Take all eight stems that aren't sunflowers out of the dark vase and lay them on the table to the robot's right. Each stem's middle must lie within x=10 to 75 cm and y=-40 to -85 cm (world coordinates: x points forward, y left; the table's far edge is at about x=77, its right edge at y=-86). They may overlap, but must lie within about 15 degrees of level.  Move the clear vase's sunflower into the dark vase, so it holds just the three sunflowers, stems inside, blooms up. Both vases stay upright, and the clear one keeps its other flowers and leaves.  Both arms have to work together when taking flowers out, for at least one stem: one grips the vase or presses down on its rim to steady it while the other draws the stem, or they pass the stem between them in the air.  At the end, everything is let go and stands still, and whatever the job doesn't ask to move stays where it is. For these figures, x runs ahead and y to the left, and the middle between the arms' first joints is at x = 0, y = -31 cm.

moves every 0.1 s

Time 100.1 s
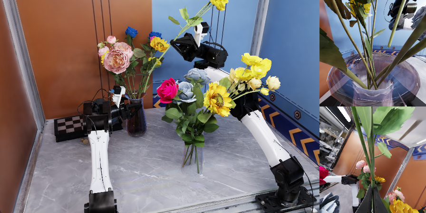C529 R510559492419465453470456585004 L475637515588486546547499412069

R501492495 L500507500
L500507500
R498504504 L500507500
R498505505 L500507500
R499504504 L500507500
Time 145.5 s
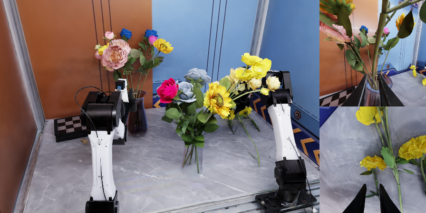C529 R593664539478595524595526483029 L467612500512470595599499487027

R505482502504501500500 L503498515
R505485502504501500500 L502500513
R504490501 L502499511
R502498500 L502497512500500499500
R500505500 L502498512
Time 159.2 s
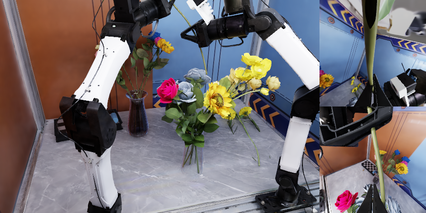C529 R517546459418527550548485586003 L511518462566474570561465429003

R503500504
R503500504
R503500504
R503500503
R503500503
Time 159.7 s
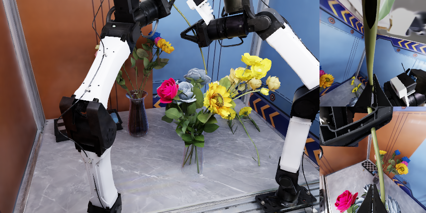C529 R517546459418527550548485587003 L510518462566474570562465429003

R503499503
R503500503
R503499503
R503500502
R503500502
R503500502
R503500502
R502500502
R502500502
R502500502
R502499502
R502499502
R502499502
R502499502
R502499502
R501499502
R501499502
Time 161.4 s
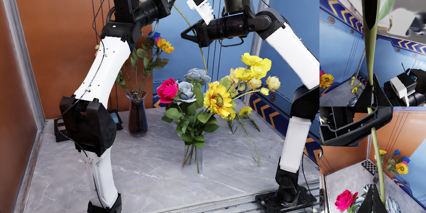C529 R518546459418527550548485587003 L511518462566474570561465429003

R501499502
R501499502
R501499502 L500500499500500501527
L500500499500500501527
R499510510500502501498 L494502493500500500520
R489522507499497502498 L486503489
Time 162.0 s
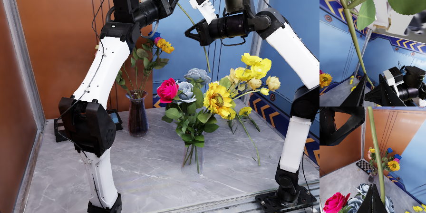C529 R521548465424528559557484581003 L511519459568475569560465428029

R485532512499496503498 L481506487
R486516506501494505498 L483503493501497499500
R491509501502494507498 L483503493501497499500
R498506497502493509498 L483506493500497499500
R504516498501494508498 L479510492499496499500
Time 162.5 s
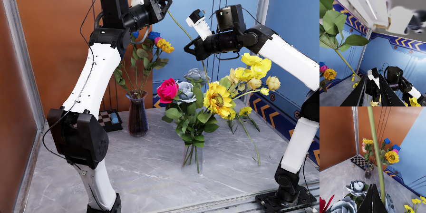C529 R524563475431532565563484576003 L504521452568476569561467428029

R499508494501493507498 L484505495500496498500
R503501494501492506498 L489505505499493500500
R510497495501492504498 L493507517497489501500
R522503498500493502498 L493514526494485503500
R512501491500491501498 L492513526494485503500
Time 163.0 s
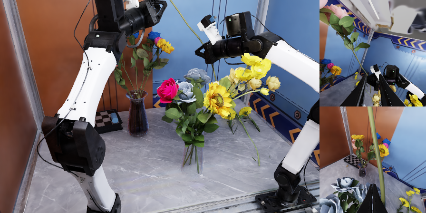C529 R535567482437532571571486569003 L501523450564478573566467432029

R509506490497491500498 L490520533493484504500
R509513492493492498498 L487527542492482506500
R514520496490494496498 L487533547490481507500
R514522495488496496498 L486538551489481507500
R507520491487496498498 L485538550490482507500
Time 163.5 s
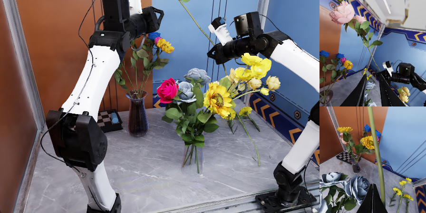C529 R547572488446540574577488563003 L499532460553489584578467446029

R503518490486496499498 L484537548491482507500
R496512489489494501498 L487530539493485506500
R494515491488495501498 L487533540492485506500
R492520491486496501498 L486537543492485507500
R494522493484498501498 L484542547491484508500
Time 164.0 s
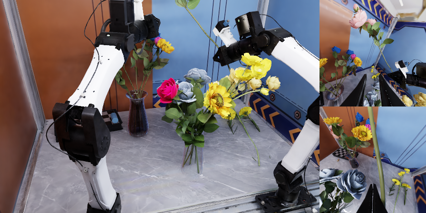C529 R552576489452549573581493558003 L496540471543498590586469459029

R492517492487496502498 L487537541492486507500
R492518491486497502498 L485539541491486507500
R493519490486498502498 L483538541492485507500
R495520491484500503498 L481541544491484507500
R493518491487498503498 L483536538493486506500
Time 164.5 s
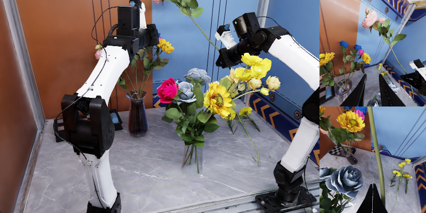C529 R556582490459560569587501550003 L493551482532509594592473471029

R494519491486499503498 L482538538493486506500
R495520490485499503498 L480537537493485507500
R497522490484500503498 L479541542493484508500
R494519490486498503498 L482536537494486506500
R495522488486497504498 L481535536494486506500
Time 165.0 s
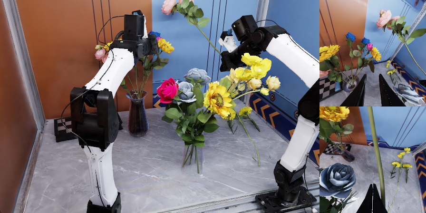C529 R561588491467569565591506540003 L490563492521519596596477483029

R497523488485498505498 L479534535495486507500
R500527488483498505498 L477537539495485508500
R495525487484496505498 L480531534496487506500
R496532486482495506498 L480530534496486506500
R498537486481494507498 L479528533498486507500
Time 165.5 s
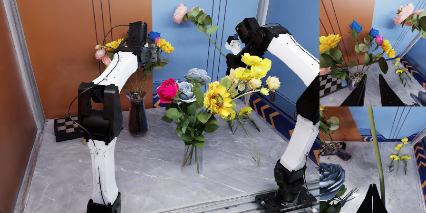C529 R569594492472575559595512530003 L486576501510529595598484495029

R503542486479495508498 L477530537498485507500
R496533485482494508498 L480524531499487506500
R495532484484492509498 L479525531498486506500
R497535484484491511498 L478524531499486507500
R504542485482492511498 L476528535499485508500
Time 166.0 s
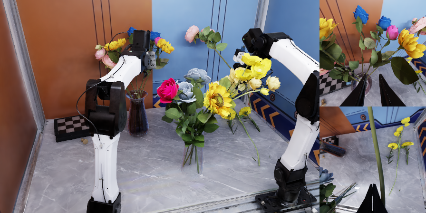C529 R579607492474585547596519519003 L483587510498535594599491505029

R497529485487491511498 L479525529499487507500
R493525485490489512498 L478529529498486507500
R493529485490488513498 L477528529499486507500
R499535485489489514498 L475531532499484508500
R494524488493489513498 L478526527500486507500
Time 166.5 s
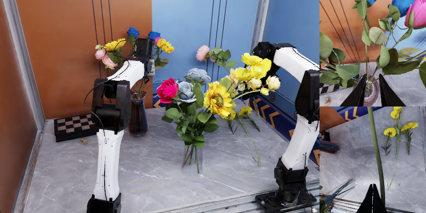C529 R589621490472589535596526511003 L479599519486540591599499516029

R491523490495489514498 L481518519500489505500
R490526492496488515498 L485506511502492503500
R494534491494489516498 L487497509504493502500
R490525492495490514498 L488497508504494502500
R486526494496489515498 L488497508503494502500
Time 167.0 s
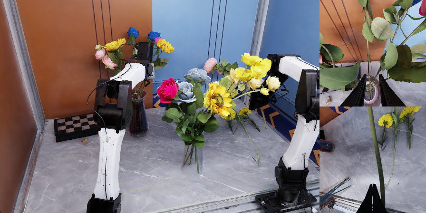C529 R596632489467590529594532508003 L477602521482541590598501519029

R485531495496490515498 L488498508503494502500
R489540494495491516498 L490500507502495502500
R487531494495491515498 L494504506501496501500
R484530495497491515498 L498507504
R482531496499491516498 L500504502
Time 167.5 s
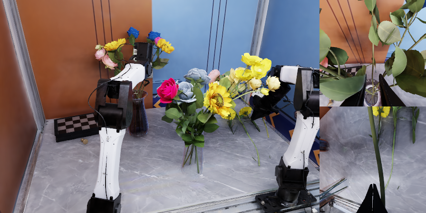C529 R601645489463590524593537505003 L474602523477538589597502524029

R484539494497492516498
R482530494497492515498 L501498499
R478530495499493515498 L501498499
R475531495500493515498 L501498499
R474534493499494515498 L502498499
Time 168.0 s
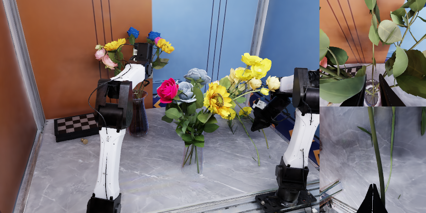C529 R603659489459589520591541502003 L474602523476538589597502524029

R475534494499494514498 L501498499
R475528495501493513498 L501499499
R476522497502493513498 L501498499
R476519495501493512498 L501499499
R476513493500494512498 L501498499
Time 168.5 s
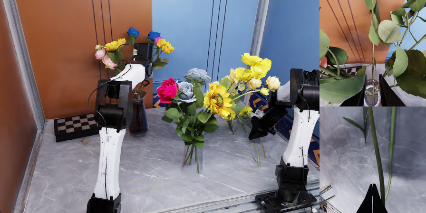C529 R602670490458588521591542503003 L474602523476538589597502524029

R477512490499494512498 L501498499
R477511488498494512498
R476513487497494512498
R476513486496494512498
R476513485496494512498
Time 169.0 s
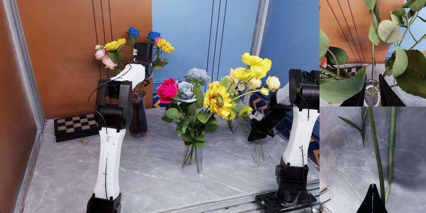C529 R602673491458587523590543505003 L474602523477538589597502524029

R477514484495495511498
R477512483495495511498
R477509483495495511498
R477506483495495511498
R477505482494495511498
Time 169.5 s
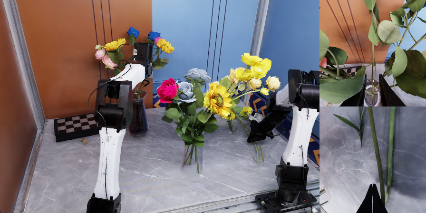C529 R602675492457587524590542506003 L474602523477538590597502524029

R477506481494495511498
R477505481494495511498
R478504483495495511498
R482502486495496509498
R485501488496497507498
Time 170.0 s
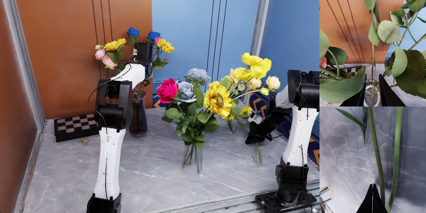C529 R599676490452585522587548506003 L474602523477538590597502524029

R489501490496497505498
R492500491497498503498
R496500494497499502498
hold
R502498504
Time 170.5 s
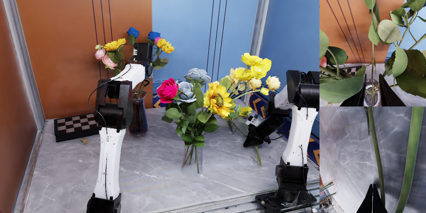C529 R596677486447584515585552505003 L474603523477538589597502524029

R503497507503500499498
R503497509504500499498
R503497509504500499498
R503497509504500499498
R503497509504500499498
R502497509504500499498
R502497508504500499498
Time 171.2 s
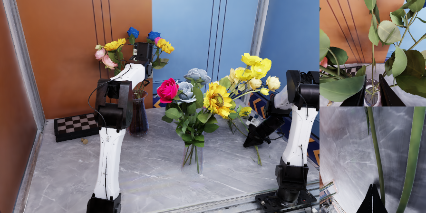C529 R596677486447584516585552505003 L474602523477538590597502524029

R501497506503500499498
R501498504
R501499502
hold
hold
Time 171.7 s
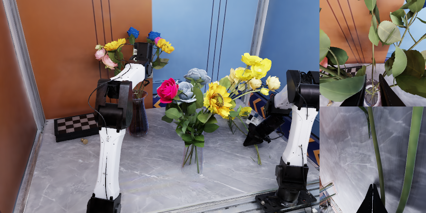C529 R597677487448584517585552506003 L474602523477538590597502524029

hold
hold
hold
R500499500500500500528 L499503510501500501500
R500499499500500500528 L498505519503499501500
